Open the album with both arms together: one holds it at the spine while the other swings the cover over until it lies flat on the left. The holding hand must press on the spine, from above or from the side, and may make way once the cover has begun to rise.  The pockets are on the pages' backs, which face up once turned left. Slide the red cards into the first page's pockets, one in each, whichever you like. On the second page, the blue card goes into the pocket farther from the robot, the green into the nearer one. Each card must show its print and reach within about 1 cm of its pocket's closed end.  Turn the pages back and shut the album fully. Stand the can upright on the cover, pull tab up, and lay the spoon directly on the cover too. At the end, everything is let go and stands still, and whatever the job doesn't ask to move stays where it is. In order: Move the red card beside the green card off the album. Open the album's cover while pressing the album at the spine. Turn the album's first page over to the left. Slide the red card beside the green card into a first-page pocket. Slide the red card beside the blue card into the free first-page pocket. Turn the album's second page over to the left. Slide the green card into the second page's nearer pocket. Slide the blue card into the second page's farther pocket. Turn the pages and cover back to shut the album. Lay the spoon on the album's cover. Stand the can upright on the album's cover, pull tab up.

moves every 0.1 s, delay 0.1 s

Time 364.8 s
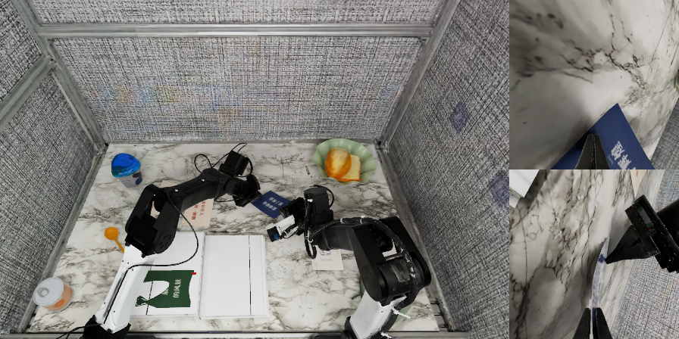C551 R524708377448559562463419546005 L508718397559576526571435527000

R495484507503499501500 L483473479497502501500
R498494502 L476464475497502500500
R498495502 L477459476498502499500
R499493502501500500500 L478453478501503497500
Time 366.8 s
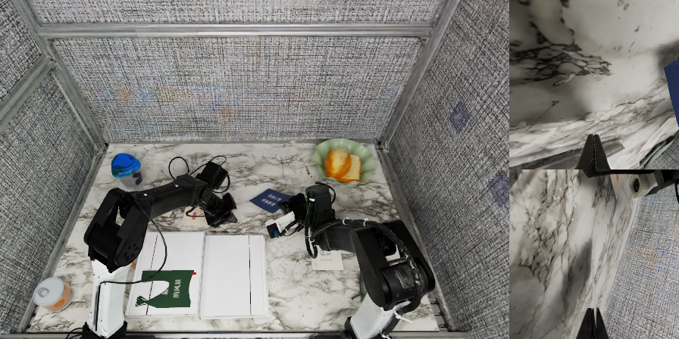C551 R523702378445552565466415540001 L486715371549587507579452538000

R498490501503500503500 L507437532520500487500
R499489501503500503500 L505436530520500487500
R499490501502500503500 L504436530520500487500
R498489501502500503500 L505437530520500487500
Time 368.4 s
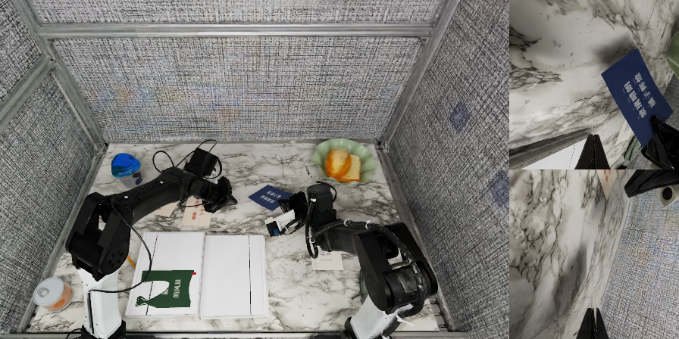C551 R522699379443549567469413538001 L487699378559578522573437528000

hold
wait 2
R497489497501497501500 L481495490499502504500
R493477493501494501500 L463488481498504507500
R483461481502486504500 L438485467497507512500
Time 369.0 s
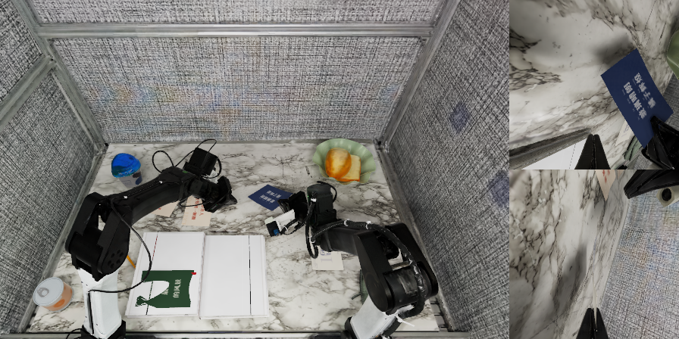C551 R522697378442548566469412537001 L485698378558578522573438527000

R474451472502478505500 L422489454495509516500
R465458462502471506500 L414502443492512520500
R460470456501467506500 L412513437490513522500
R457490450499464506500 L411520435488515523500
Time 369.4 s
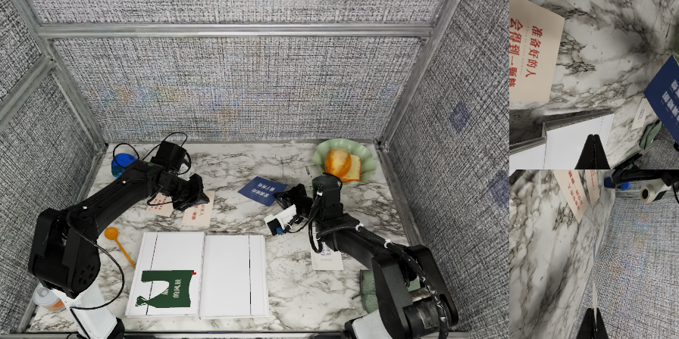C551 R516680372428539558470408524001 L463688371551583522581445522000

R456500448499462507500 L411521434488515523500
R457507448501462508500 L412521435488516523500
R457515448502462508500 L413522434489516523500
R462530454502466507500 L424525439489516520500
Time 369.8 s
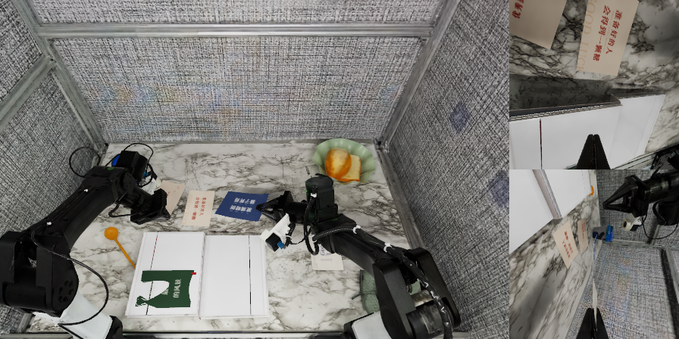C551 R503677358410531529471405512001 L435690357535593514591463517000

R468538459502470507500 L435526444489515518500
R478539469502477506500 L453526455490514514500
R483536477503482505500 L466524463490511510500
R489529485504488504500 L481518473492509507500
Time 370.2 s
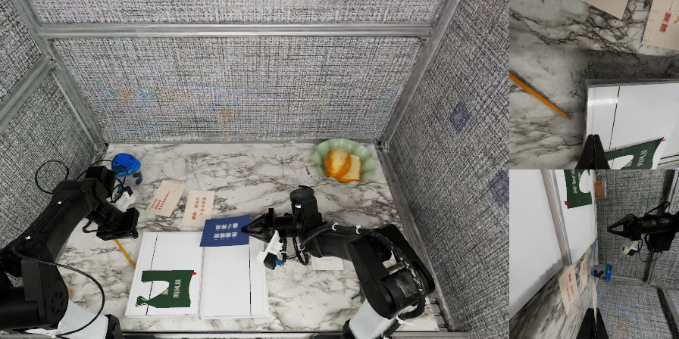C551 R494689347403526503475403505001 L415695345521597507597478510000

R492527489504491503500 L491513479493506504500
R495519491502494502500 L497509483493504502500
R497513494501496501500 L499508484493502501500
R498509494 L499508484493501501500
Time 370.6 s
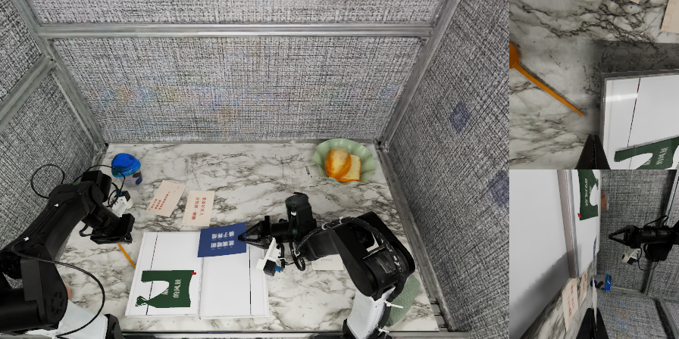C551 R492694344403522496478402500001 L412697343518598505598482504000

R499510495 L499508484493501501500
R499512494498498499500 L499507486494500501500
R499513494497498498500 L500505489495500501500
R499512495497499498500 L500502494
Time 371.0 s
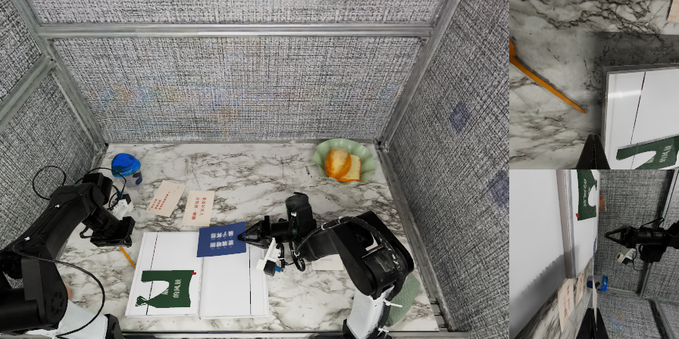C551 R491694344402521496479402498001 L412699340517598502598483504000

R500508497 L500501497
R501505498
R501503500
R500502500
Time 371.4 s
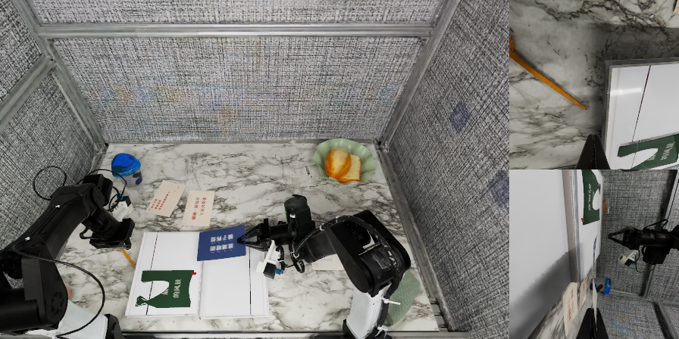C551 R491696343403522494478402499001 L412699339517599500598483504000

hold
hold
hold
hold
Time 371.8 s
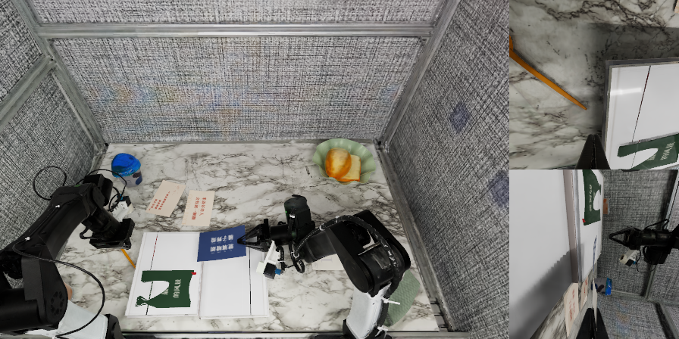C551 R491696343403522494478402499001 L412699339517599500598483504000

hold
hold
R500501500 L499507500500500491500
R499503500 L497514500501500483500
R499504499 L496522501501500477500
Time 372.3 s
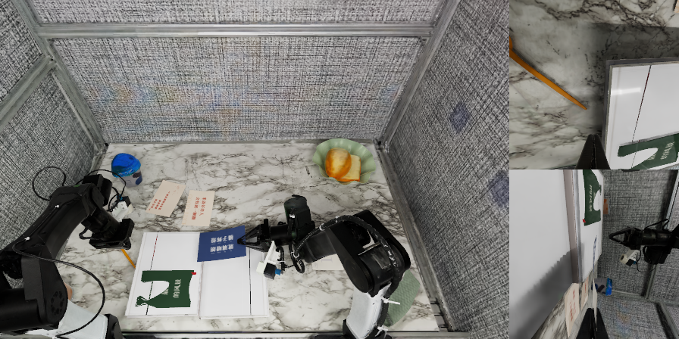C551 R491697343403522494478403500001 L411700338519598500598481506000

R499505499501502500500 L499526503502502473500
R499504499 L505525506505504471500
R498503500501503501500 L508523507507504471500
R498502502502503501500 L512520507508503472500
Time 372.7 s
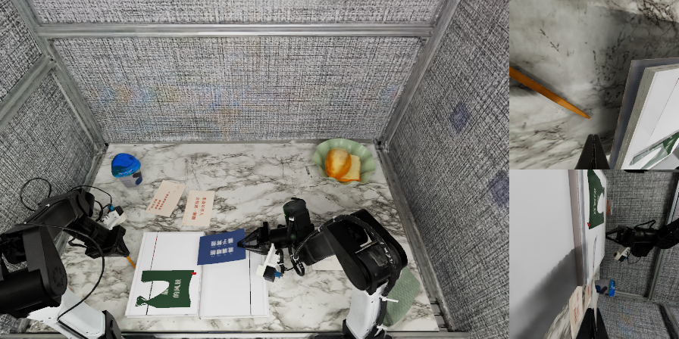C551 R491699341403523494477403501001 L408709337542591497590458510000

R498502502502503502500 L514517508508503475500
R499500503502502502500 L512510508508502481500
R499502503502502501500 L514504508507502488500
R498503503502502501500 L516499507506501493500
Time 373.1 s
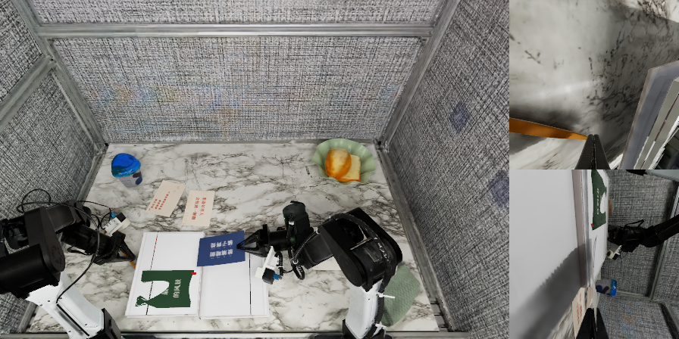C551 R490701341403523495477403502001 L411715337560580499580441507000

R498504503 L517499506505501495500
R498503503 L513498505503500496500
R499502503 L512496505503499496500
R499503503 L511495506503499497500
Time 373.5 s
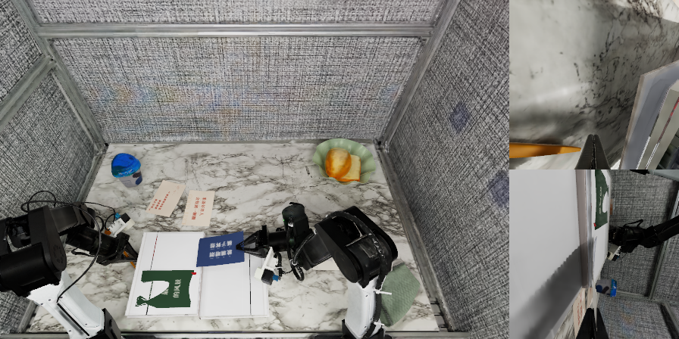C551 R490702341403522495478402500001 L414716338562579500579438505000

R499504502 L512495505503499497500
R499504502 L512494505503499497500
R499505502 L510493505503499497500
R498505502 L508493505504499497500
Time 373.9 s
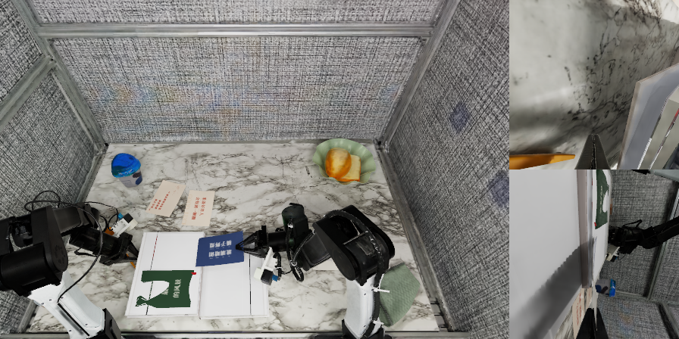C551 R489703341402521495479402499001 L416717338562578499578438506000

R497504502 L506493504504499498500
R497504502 L505493504503499498500
R498504502 L505493504503499498500
R499504503 L505494505503500497500
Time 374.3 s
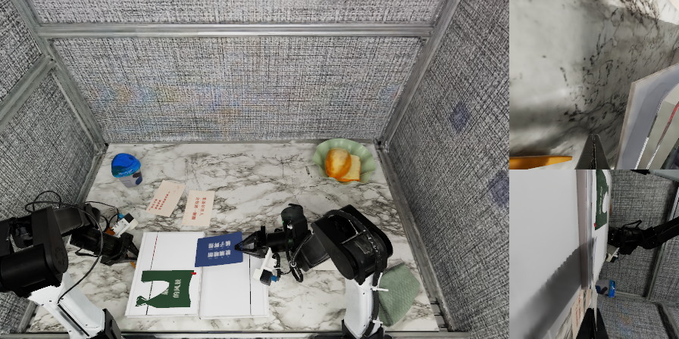C551 R489703341402521495479402499001 L417717338562578500578438506000

R500504503 L504494504503500498500
R500504503 L503496503
R500504503 L501497502
R500504502
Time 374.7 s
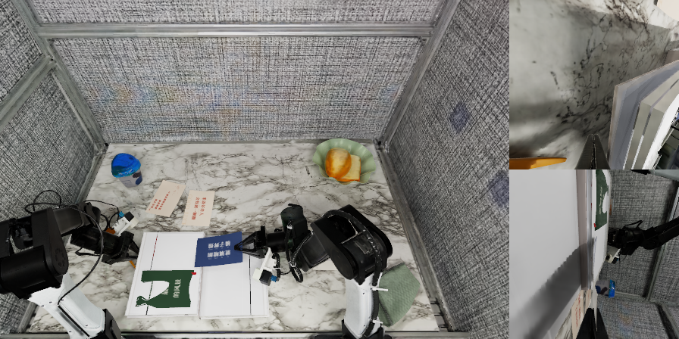C551 R489703341402521495479402499001 L418715339564577502577436505000

R500503502
R500503502
R501503502
R501503502
R501503502
R501503502
R501503502
R501503502
R501503502
R501502502
R500502502
R500502502
R500502502
R501502502
R501502502
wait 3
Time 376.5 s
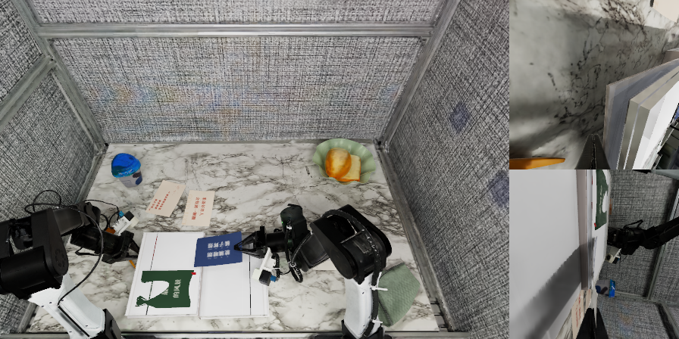C551 R488703341402521495479402499001 L418715339564577502577436504000

hold
R500502501
R499502501
R498502502
R497502502
R495502501
R493502500
R492501499
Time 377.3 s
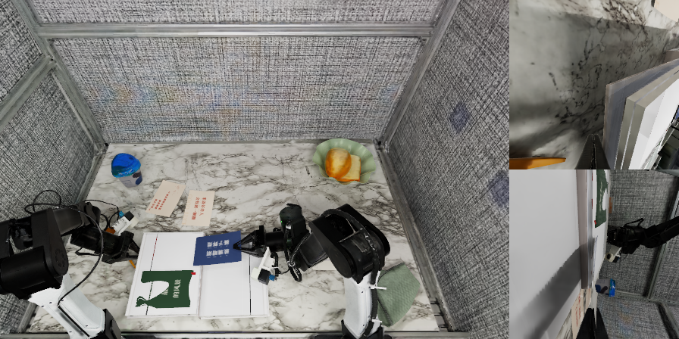C551 R487703342402521496479402499001 L418715339563577502577437504000

R492500498
R492499497
R492499496
R494500496
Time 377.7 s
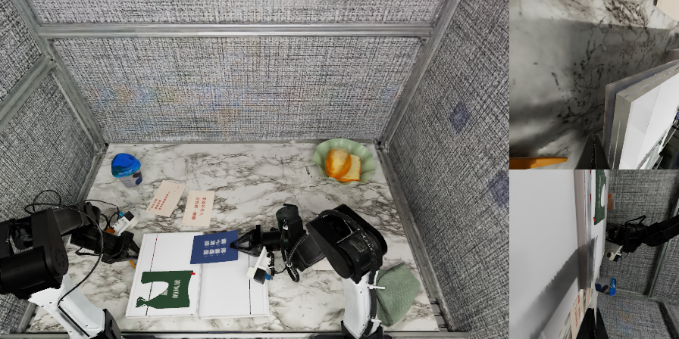C551 R485703343402521498479402499001 L417715339563578502578437504000

R496500495 L502499500
R498500495 L502499500
R498499495 L502499500
R498499495 L502499500
R498499495 L502499500
R499499495 L502499500
R499500495
R499499495
R499499495
R500500495
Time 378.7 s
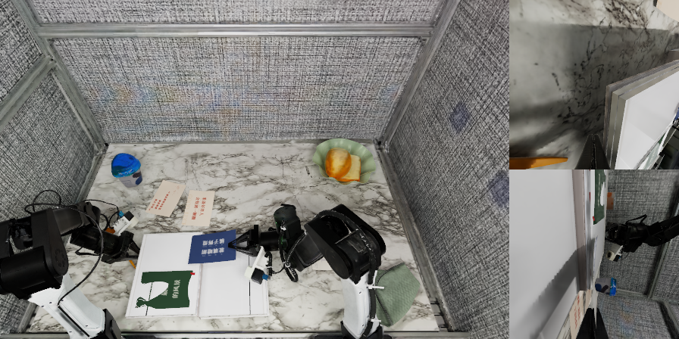C551 R484703343402522498478402499001 L417715339563578502578437504000

R500500495
R500500495
R500500495
R501500494500497500500
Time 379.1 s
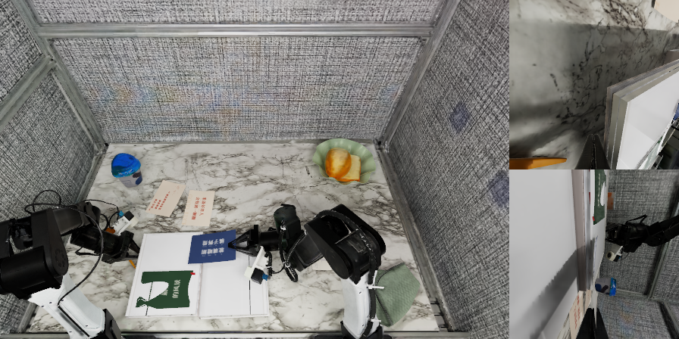C551 R484703343402522498478402499001 L417715339563577503577437504000

R500500494500497500500
R500500494500497500500
R499499494499497500500
R497499494499496500500
R496499494499497500500
R495499495500497500500
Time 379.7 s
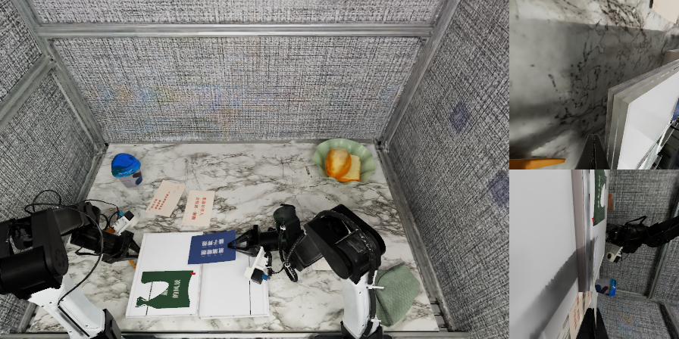C551 R483703342402522497478402499001 L418715339564577503577436504000

R497499496
R498499497
R499499498
R499499498
R499499498
R499499498
R499499498
R499499498
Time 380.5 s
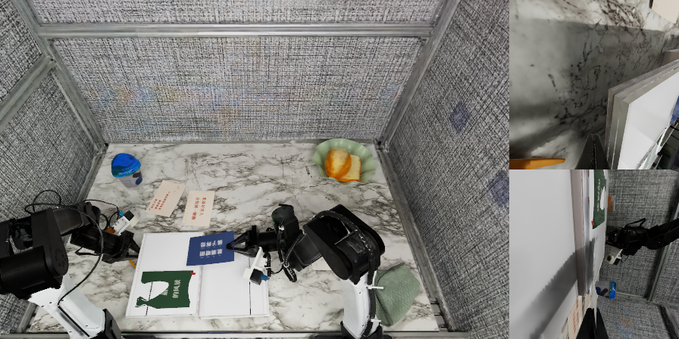C551 R483703342402522496478402499001 L418715339564577503577436504000

R499499498
R499499498
R500499498
R500499498
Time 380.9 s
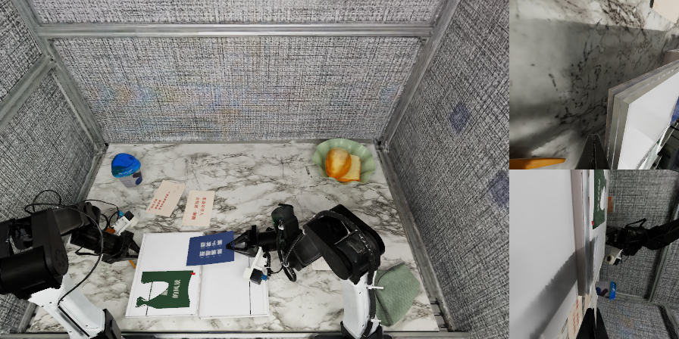C551 R483703342403522496478402499001 L418715339564577503577436504000

R500499498
R498499498
R496499498
R495499498
R494499498
R495499499
R496499499
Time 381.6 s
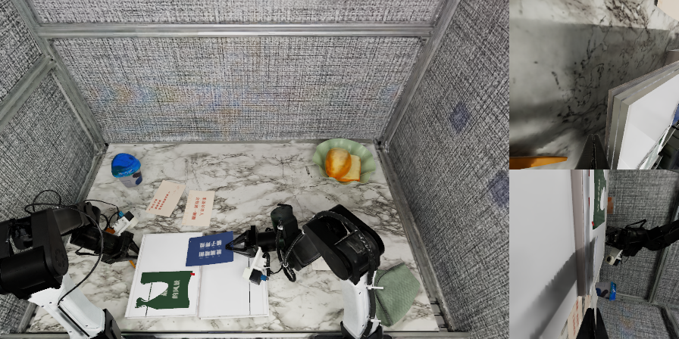C551 R482703342403522496478402499001 L417715339563578502578437504000

R496496501500501500514 L501499501
R496493502500502498512 L501499501
R495491504501505492523
R497483515507510488514
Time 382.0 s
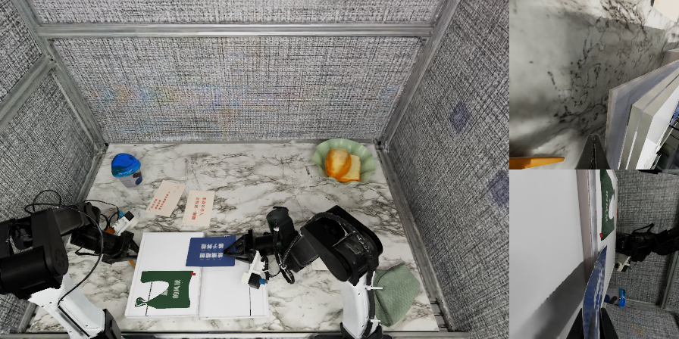C551 R481707337404528491472404506016 L418715339564577502577436505000

R496477522511512485523
R494478525512513483516
R496486526509513483515
R499491524507512485507
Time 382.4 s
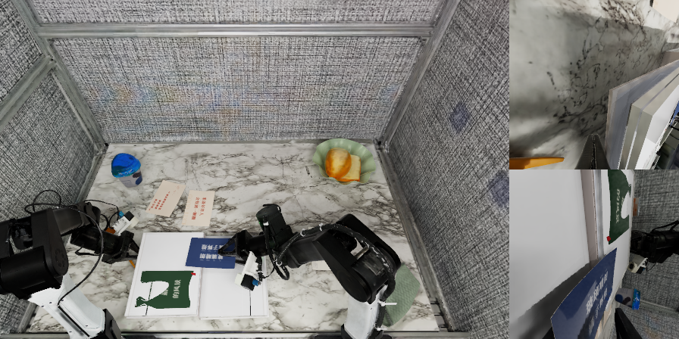C551 R479706337411546496454411507043 L418715339564577502577436505000

R500490525508512488510
R499486526509511490507
R498483526509511491509
R499486527508511491505
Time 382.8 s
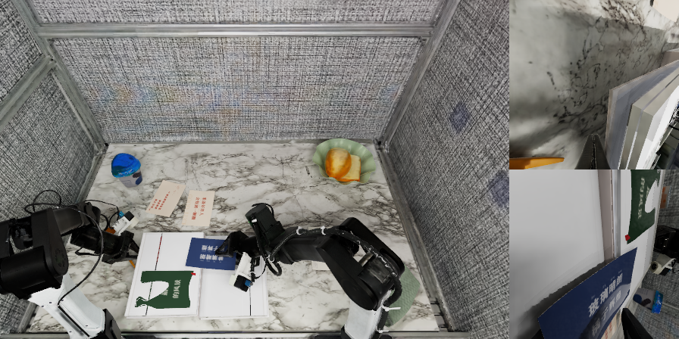C551 R479709337421561500439421510056 L418715339564577502577436505000

R501488527508512491508
R502489527507512490505
R504491527507512489500
R506492528506513489500
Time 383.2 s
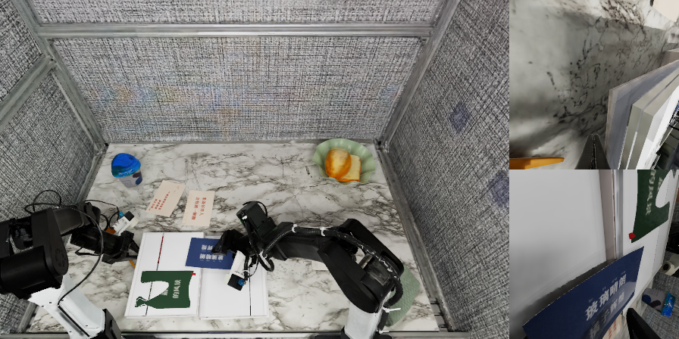C551 R478708337429570503431429512064 L418715339564577502577436505000

R507493527505513489500
R506493526504512490500
R506490526503513487500
R505488527502514485500
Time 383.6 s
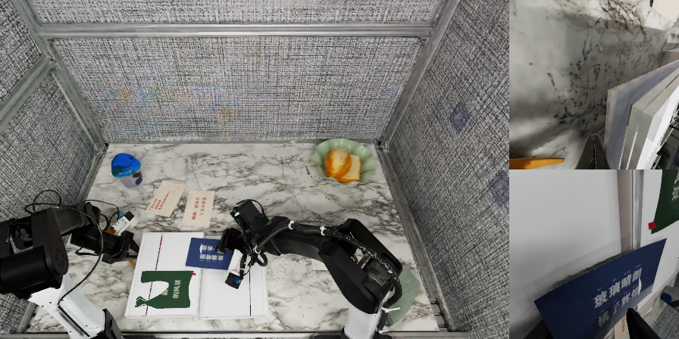C551 R481710339442581506421441517064 L418715339564577502577436504000

R503487526503512490500
R504489524505510496500
R506493522505508501500
R504492523506507503500
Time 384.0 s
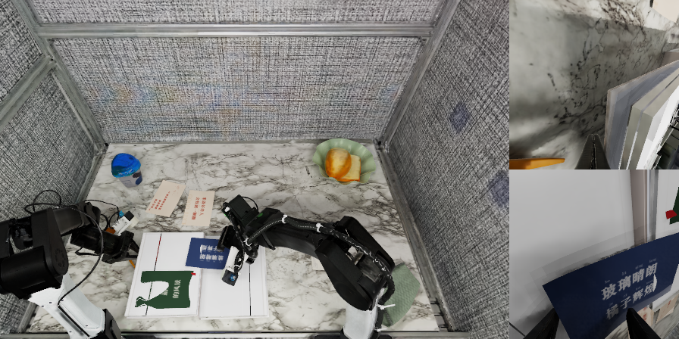C551 R483710340455589506414455523064 L418715339564577502577436504000

R502492523507506505500
R499490523508505506500
R497488525508505507500
R496487526509505507500
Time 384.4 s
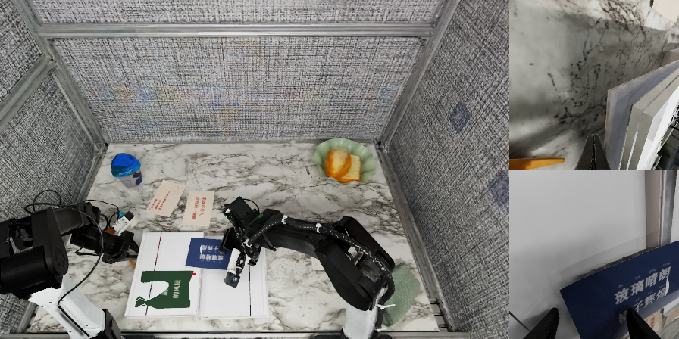C551 R485711339457590505413457524064 L418715339564577502577436504000

R496487526509505507500
R496487525509505507500
R496487525509505507500
R495487523508505506500
R494487519507503506500
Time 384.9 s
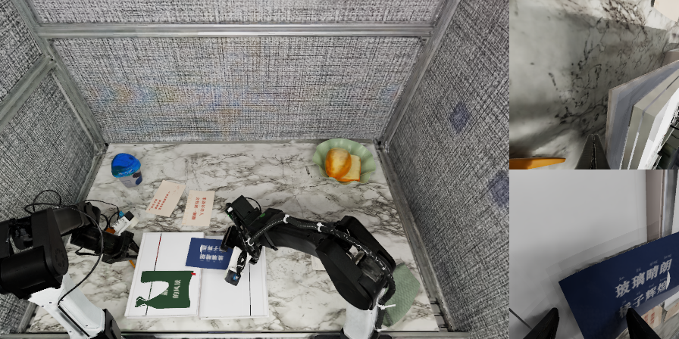C551 R486711341456590508414456525064 L418715339564577502577436504000

R492488513506502506500
R491488509505501505500
R493490505503500504500
R495492502502500503500
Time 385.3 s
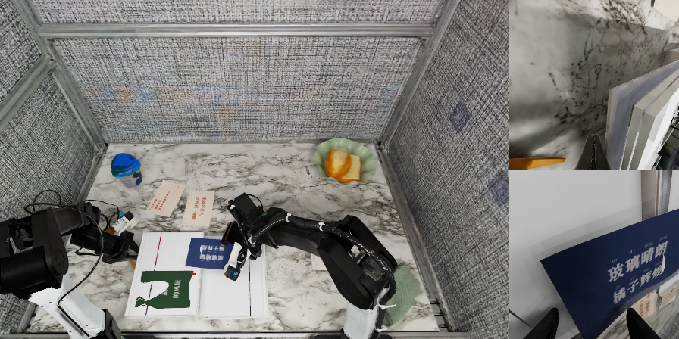C551 R485710345454588513416452525064 L418715339564577502577436504000

R496495500
R497497499
hold
hold
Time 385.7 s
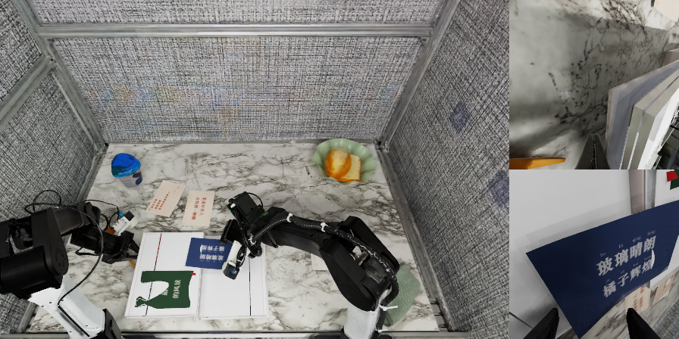C551 R484708346452586515417450524064 L418715339564577502577436504000

hold
R502500496
R505500494
R505502492
R505505492
R502508493
R500509494
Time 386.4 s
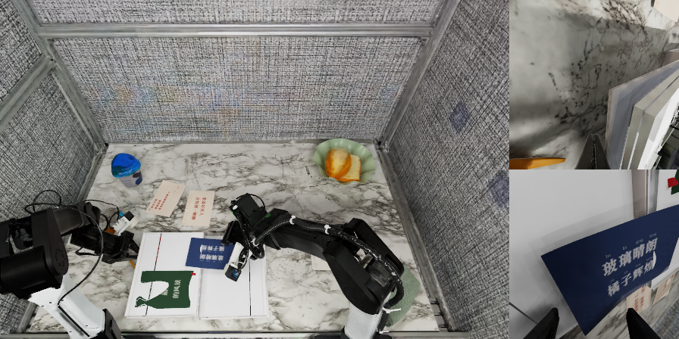C551 R486708344452586515417450525064 L418715339564577502577436504000

R497506496
R494503497
R493502498
R492501499
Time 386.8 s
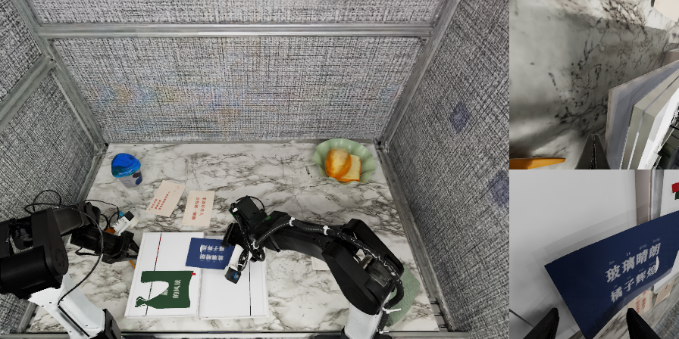C551 R485709343451586515417449525064 L418715339564577502577436504000

R490501501
R488500503
R488502504
R489507503498500497500
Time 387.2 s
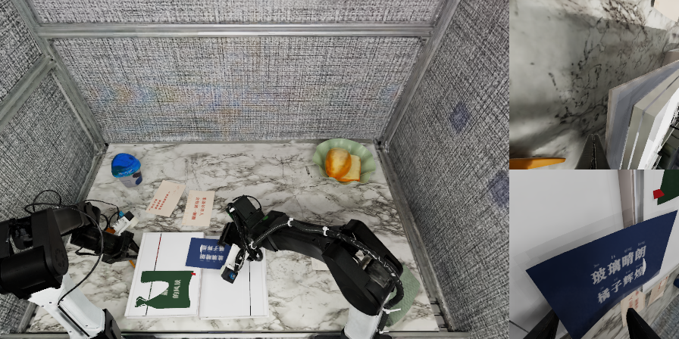C551 R482707343449585515418447524064 L418715339564577502577436504000

R490510502498500496500
R490511501497500496500
R489510500498500496500
R487509501498501496500
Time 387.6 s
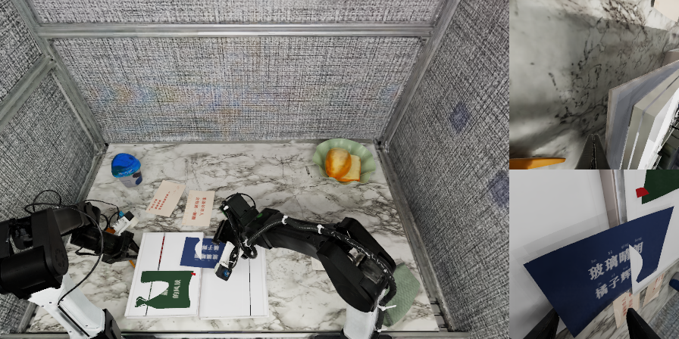C551 R479706344449585515419447523064 L418715339564577502577436504000

R491510500498501496500
R493511500498501496500
R494511500498501496500
R493511500498500496500
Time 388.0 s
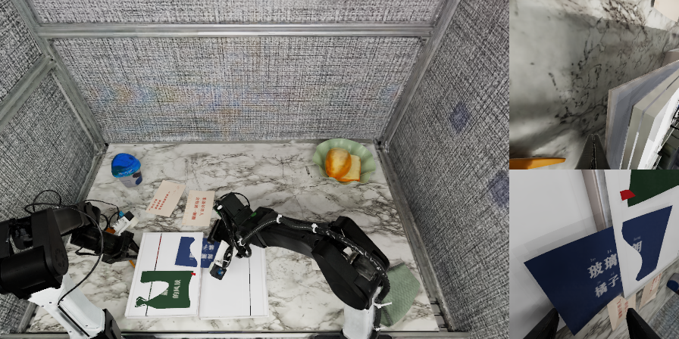C551 R475705345449585516419447524064 L418715339564577502577436504000

R491510499498500497500
R492511499498500497500
R491511499498500496500
R494511499498500496500
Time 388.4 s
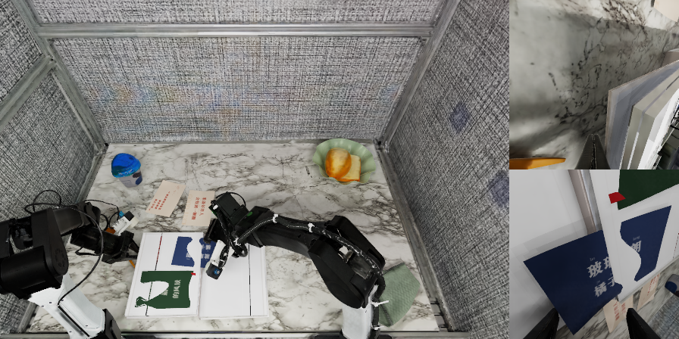C551 R473705345449585515419447524064 L418715339564577502577436504000

R496512499498500496500
R500512499498501496500
R501513499498500496500
R501512499498500496500
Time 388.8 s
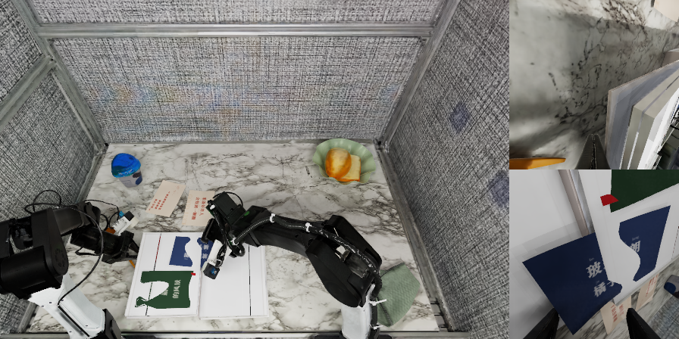C551 R471705345449585515419447524064 L418715339564577502577436504000

R500512499498500496500
R500511499498500497500
R501508498
R501504498
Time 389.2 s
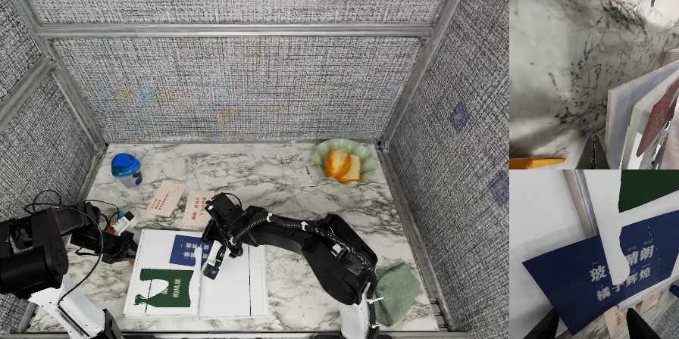C551 R471707345452586514417449525064 L418715339564577502577436504000

hold
hold
hold
hold
